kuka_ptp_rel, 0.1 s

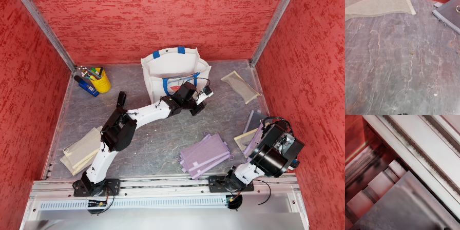R joints -45 90 36 -36 28 87, 93 -520 17, -34 -36 -87, -74 67 1, 68. L joints -50 133 104 -7 15 11, 372 -209 116, 30 -76 -58, -93 -37 1, 2. Camera -115 -40 934, 47 -1 -88, -3 -100 -1

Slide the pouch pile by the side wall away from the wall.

R: PTP_REL {A1 0.11, A2 0.66, A3 -0.35, A4 1.00, A5 -0.01, A6 0.12}
R: GRIP(67.9)
L: GRIP(1.0)
